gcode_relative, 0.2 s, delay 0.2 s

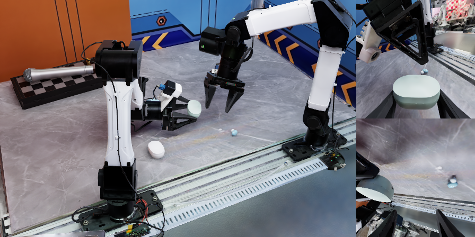R 175 -63 109, -23 37 -90, -31 -90 -30, 59. L 218 5 79, -37 -93 -7, -91 38 -18, 58. Camera -623 446 790, 71 -34 -61, -42 -91 0

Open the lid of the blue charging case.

T1 G91 G1 X14.3 Y7.0 Z-3.9 A0.0 B-3.7 C7.1 S60.1
T2 G91 G1 X14.9 Y11.5 Z0.7 A0.7 B0.2 C2.7 S46.9
